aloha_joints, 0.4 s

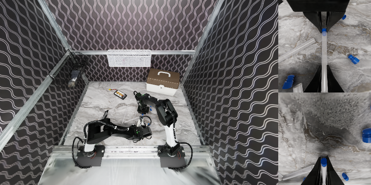R joints 33 118 84 -56 -2 44, 312 -95 17, -4 2 -100, -19 -98 -1, 14. L joints -78 116 65 -16 -41 -57, 197 -73 16, 70 -13 -71, -19 -98 -1, 13. Camera -135 -57 891, 63 0 -78, 0 -100 0
[-1.355, 2.018, 1.130, -0.285, -0.713, -0.999, 0.14, 0.573, 2.063, 1.458, -0.983, -0.033, 0.760, 0.15]

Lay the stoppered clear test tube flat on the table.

[-1.359, 2.018, 1.130, -0.289, -0.713, -1.000, 0.00, 0.574, 2.066, 1.463, -1.002, -0.044, 0.767, 0.41]
